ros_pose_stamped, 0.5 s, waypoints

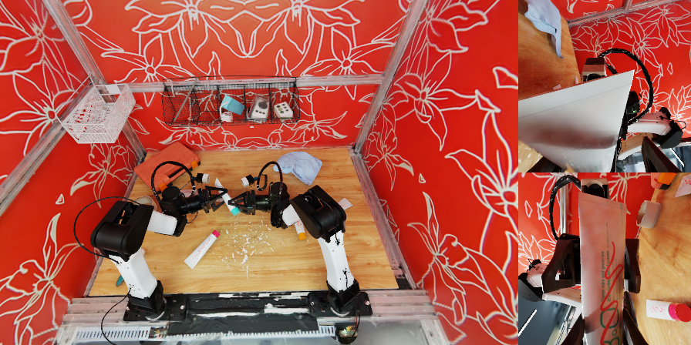R 311 56 158, -6 100 5, 19 6 -98, 33. L 340 80 176, 28 -96 2, -20 -4 98, 67. Camera -146 -60 888, 64 1 -77, -2 -100 -3
right_pose: {position: {x: 0.3112, y: 0.0555, z: 0.1580}, orientation: {x: -0.682, y: -0.087, z: -0.047, w: 0.724}}
right_gripper: {position: 0.0325}
left_pose: {position: {x: 0.3401, y: 0.0799, z: 0.1756}, orientation: {x: 0.701, y: 0.027, z: 0.175, w: 0.691}}
left_gripper: {position: 0.0669}

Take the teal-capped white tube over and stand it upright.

right_pose: {position: {x: 0.3112, y: 0.0555, z: 0.1582}, orientation: {x: -0.682, y: -0.088, z: -0.048, w: 0.725}}
right_gripper: {position: 0.0000}
left_pose: {position: {x: 0.3430, y: 0.0786, z: 0.1658}, orientation: {x: 0.708, y: 0.045, z: 0.165, w: 0.685}}
left_gripper: {position: 0.0535}
